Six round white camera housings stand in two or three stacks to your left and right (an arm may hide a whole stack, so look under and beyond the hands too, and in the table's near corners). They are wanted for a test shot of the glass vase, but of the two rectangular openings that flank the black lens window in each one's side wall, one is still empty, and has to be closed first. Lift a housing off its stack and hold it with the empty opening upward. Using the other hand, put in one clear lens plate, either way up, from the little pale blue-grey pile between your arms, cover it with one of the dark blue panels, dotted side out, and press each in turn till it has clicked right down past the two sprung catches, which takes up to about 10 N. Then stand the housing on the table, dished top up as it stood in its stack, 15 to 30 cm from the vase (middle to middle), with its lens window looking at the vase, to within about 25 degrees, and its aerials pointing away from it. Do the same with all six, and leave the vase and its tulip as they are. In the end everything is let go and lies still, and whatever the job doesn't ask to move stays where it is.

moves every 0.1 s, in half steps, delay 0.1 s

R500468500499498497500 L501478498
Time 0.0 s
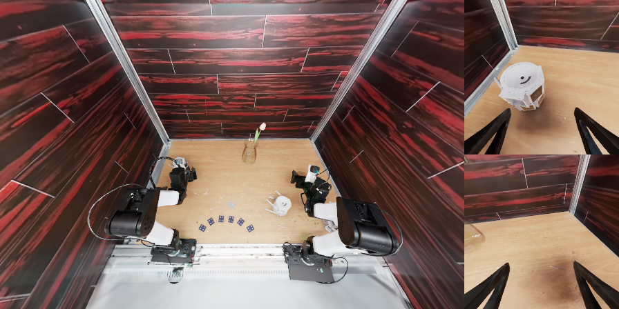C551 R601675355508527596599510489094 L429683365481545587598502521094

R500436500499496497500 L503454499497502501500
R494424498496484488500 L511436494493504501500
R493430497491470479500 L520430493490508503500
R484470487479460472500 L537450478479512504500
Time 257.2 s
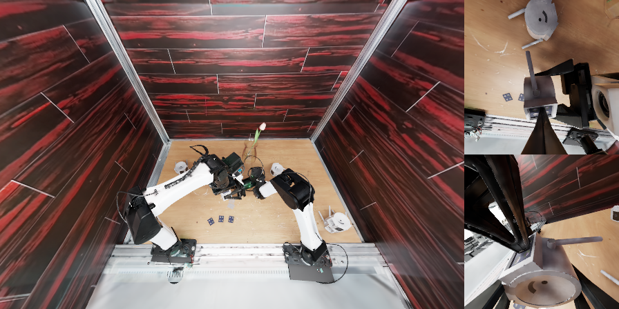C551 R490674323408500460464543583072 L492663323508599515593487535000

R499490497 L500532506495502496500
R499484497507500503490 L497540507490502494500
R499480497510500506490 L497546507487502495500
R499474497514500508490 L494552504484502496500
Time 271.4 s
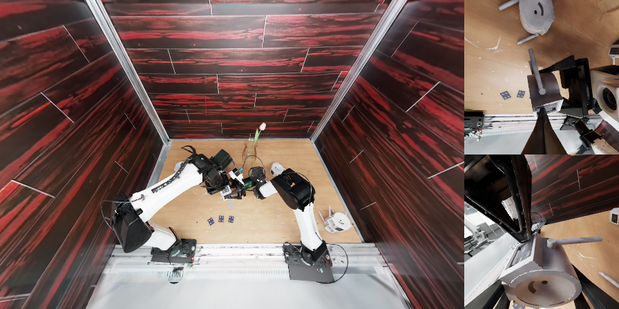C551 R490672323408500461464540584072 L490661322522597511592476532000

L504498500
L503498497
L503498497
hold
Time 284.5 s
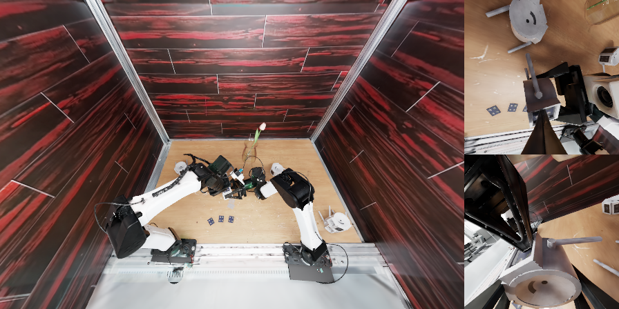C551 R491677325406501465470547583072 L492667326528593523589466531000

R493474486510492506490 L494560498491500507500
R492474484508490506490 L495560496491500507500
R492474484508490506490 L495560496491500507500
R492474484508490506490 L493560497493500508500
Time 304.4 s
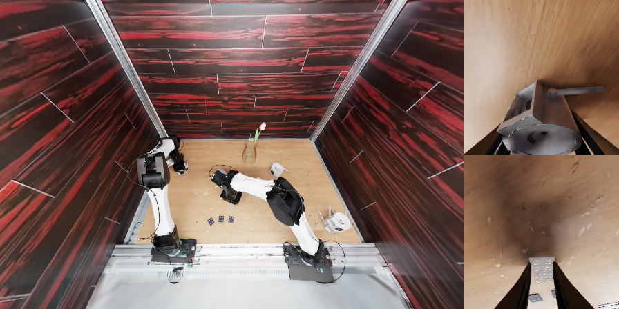C551 R500700321500600499592499460033 L417699376501600499469501595072

hold
hold
hold
hold
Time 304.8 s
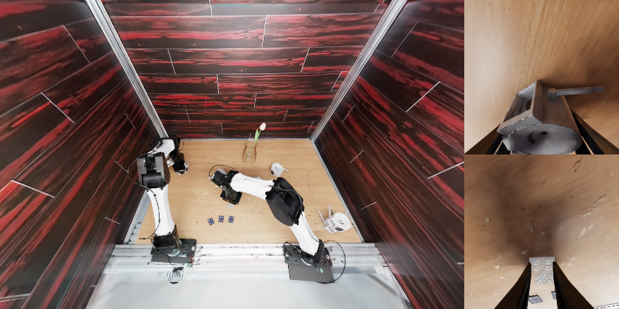C551 R500701321501600499592499460033 L417699376501600499469501595072

R501476503504496502490 L500470500503504499490
R503454503506492500490 L502444501505510498490
R506430507509486499490 L507428505514524493490
R508408512513482501490 L511418511523536490490
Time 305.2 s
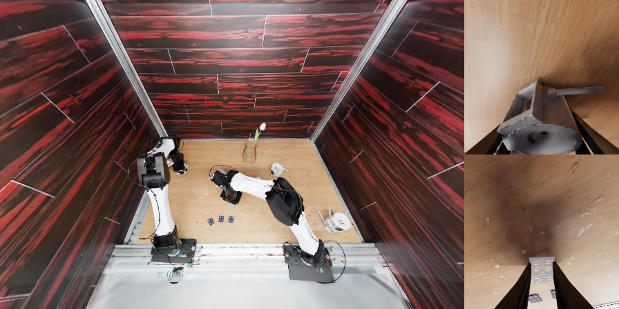C551 R500699322502600499592498461032 L417697375500600497472503596072

R513388516516478502490 L516412513531546489490
R518376518519474501490 L521412513536550487490
R522374520519472501490 L525420517538552485490
R528380522520470499490 L530428521540552486490
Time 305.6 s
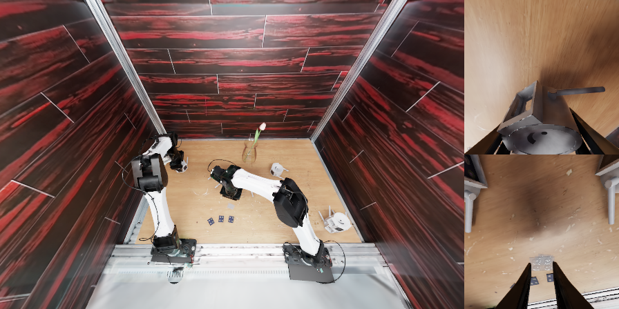C551 R500685324501600506596501471032 L420687374504600506493495600072

R533386524519470497490 L535434525542554487490
R537388526519470497490 L541434527543554490490
R538386529520470498490 L546434530545556490490
R540384529520470498490 L550434531547556491490
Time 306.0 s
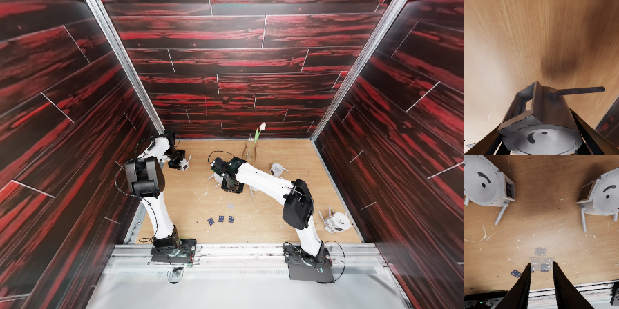C551 R503672328500599513599502484032 L423682374510598515515483598072

R539384531520470498490 L554436531547556491490
R540386534522470498490 L559438531549556492490
R543392533520470498490 L561440529551556493490
R543394533520470498490 L563440530551556493490
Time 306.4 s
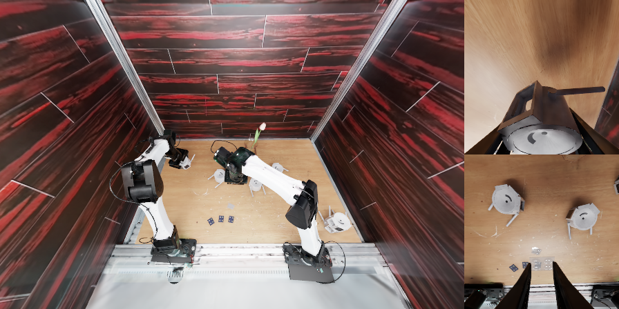C551 R507658334499598521600502497032 L429679373517596524537472589072

R541408538520470498490 L563438532552556493490
R537424541519472497490 L562438534554556494490
R532450537516476498490 L563440530556556495490
R527464535513480499490 L564440528558556496490
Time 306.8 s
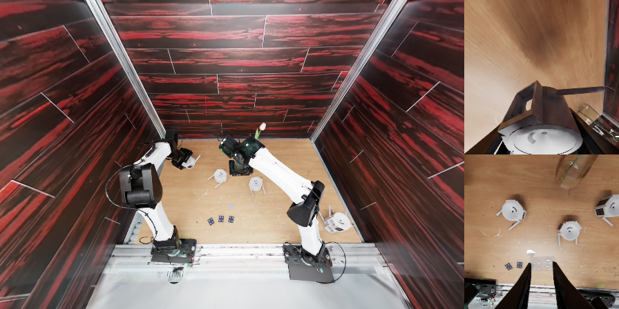C551 R511648340497596528600501509032 L437676373525592531555460573072

R516486528511484500490 L566438529558556496490
R509496525511488500490 L567436532560556496490
R503496519510490502490 L567436532562556495490
R501488513511494505490 L566436529562554495490
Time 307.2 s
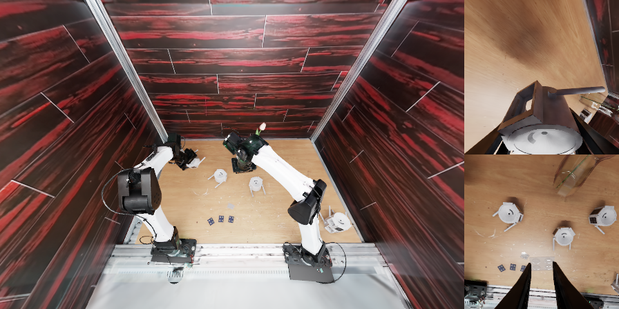C551 R513650343498596528599498514032 L444675373533587538570451552072

R502480512510496506490 L567436527564554496490
R503476510510498506490 L568432528566554497490
R503474508510498506490 L569430526568554498490
R505474509510498506490 L569430526568554498490
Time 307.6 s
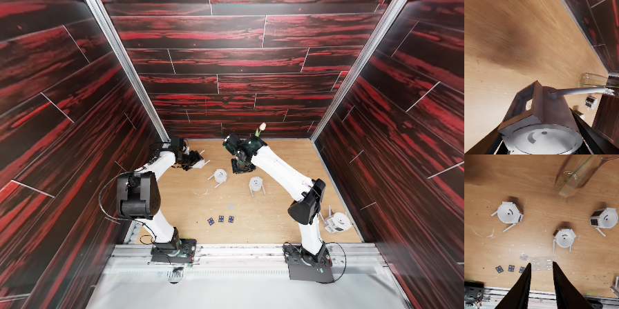C551 R513651343497596529599498516032 L452675372541580543579445527072

R504476506508498506490 L567428525568554498490
R503480503507500505490 L568428524570554498490
R501492503 L567428521571554496490
L569426517572554497490
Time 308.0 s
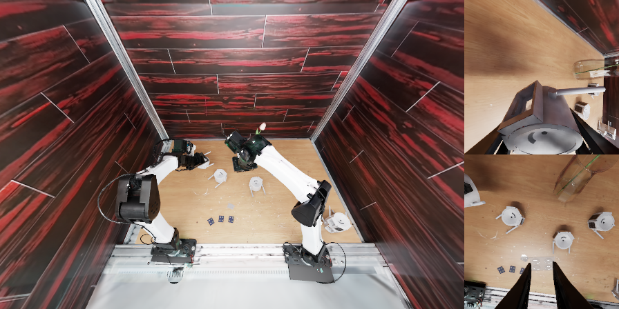C551 R514647344494594533599500516032 L459675372549574547583445500072

R500506500 L569424515572552497490
L569422515575552496490
L570420514577552497490
L568420513577552497490
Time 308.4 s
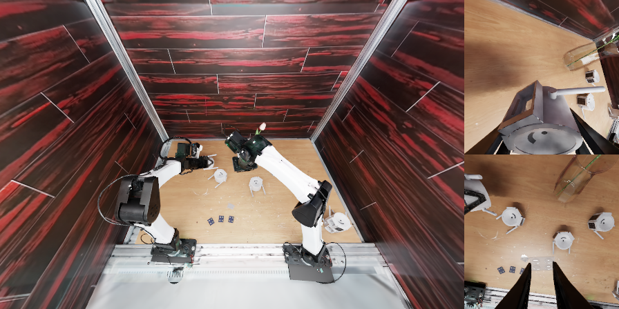C551 R514647344494594533599500516032 L467675371557566549582449473072

L570420509577550497490
L569418506580550496490
L568418504580550496490
L568418504580550496490
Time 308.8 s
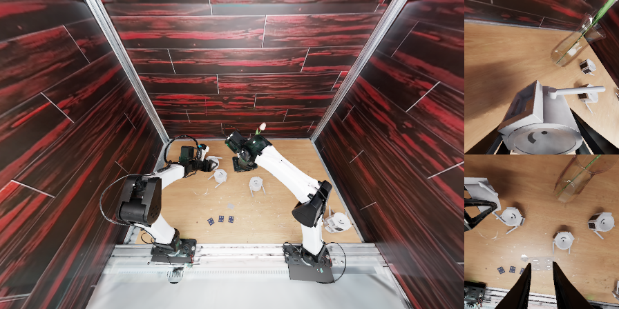C551 R514647344494594533599500516032 L474675369565558550576459449072

L568416502582550495490
L568422498582548495490
L566430492580548496490
L564434492578546495490
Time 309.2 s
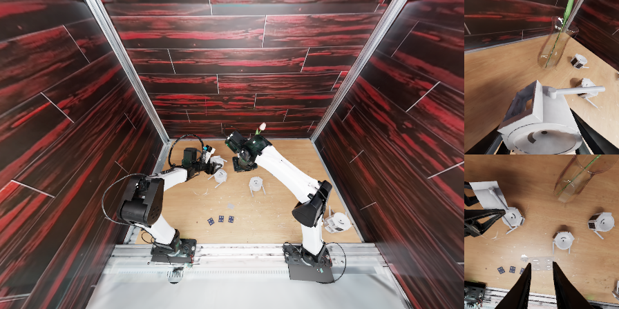C551 R514647344494594533599500516032 L482672368573547550565476428072

L564438492578546495490
L564442487577546497490
L561444482577546497490
L560442479580544496490
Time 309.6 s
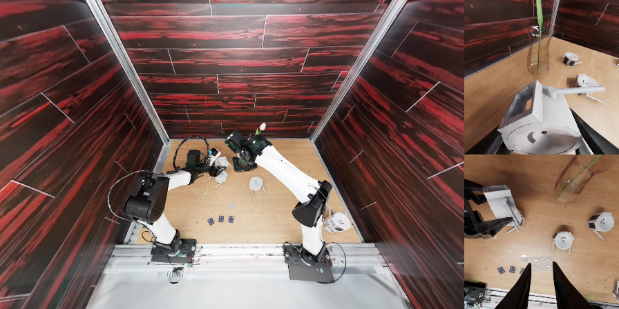C551 R514647344495594533599500516032 L489671366580538547552495415072

L559442477580544494490
L559442477580542494490
L558440474580542494490
L555440471581540492490
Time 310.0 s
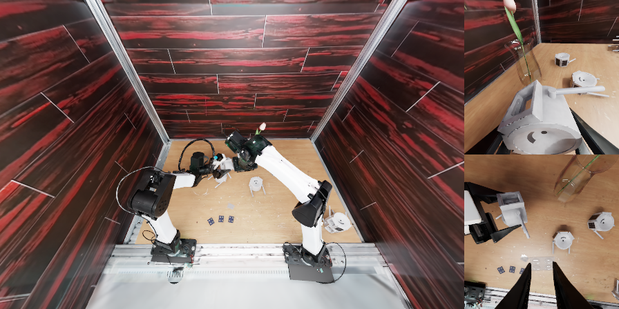C551 R514648344495594533599500516032 L496671364586529542538518409072

L554442468581540492490
L553446465579540491490
L552446463579538491490
L550444462582538490490
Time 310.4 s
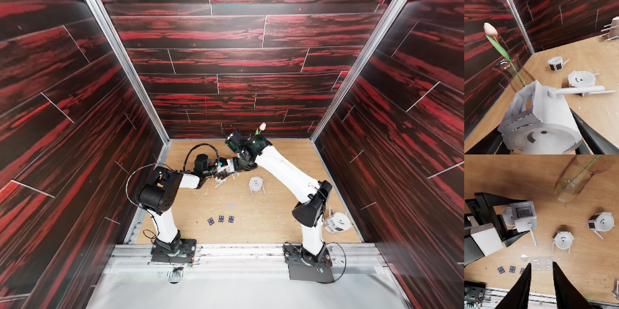C551 R514647344495594533599500516032 L504671362591520535525540412072

L535444467567530489490
L533444468565528490490
L530444469561526488490
L530448469560526490490
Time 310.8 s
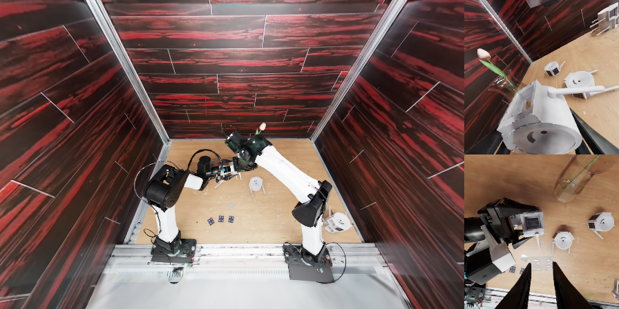C551 R514647344495594533599500516032 L508670359594514530517558420072

L525452471549524490490
L520450473548522489490
L519448475548520487490
L521450474548522487490
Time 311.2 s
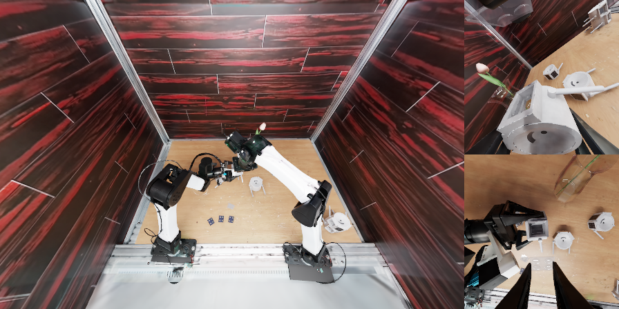C551 R514648344495594533599500516032 L511670357596511526512566426072

L524452473548522487490
L523450475548522487490
L517446479544518488490
L512446481537516489490
